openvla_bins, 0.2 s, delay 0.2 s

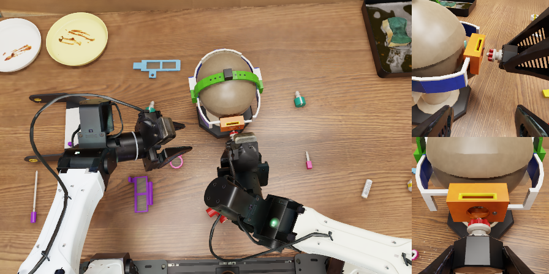R 67 22 760, -10 -69 72, 99 -12 1, 36. L -51 2 737, 90 -15 42, 30 90 -31, 49. Camera 888, -3 -33 -94

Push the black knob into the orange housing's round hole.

128 128 128 128 128 128 0 128 128 128 128 128 128 135
